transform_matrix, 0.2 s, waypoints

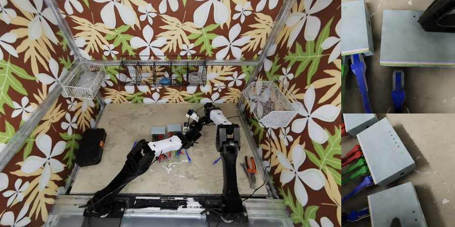R 499 -148 46, 5 73 -69, 92 -30 -26, 0. L 417 -115 23, 63 -4 -77, -5 -100 1, 6. Camera -97 -48 886, 65 4 -76, 4 -100 -2
right matrix: 0.398 0.916 0.047 0.499 0.616 -0.305 0.726 -0.148 0.680 -0.260 -0.686 0.046; gripper: 0.000
left matrix: 0.774 -0.047 0.632 0.417 -0.030 -0.999 -0.038 -0.115 0.633 0.010 -0.774 0.023; gripper: 0.006

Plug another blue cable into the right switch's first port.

left matrix: 0.774 -0.046 0.631 0.419 -0.030 -0.999 -0.035 -0.114 0.632 0.008 -0.775 0.022; gripper: 0.000
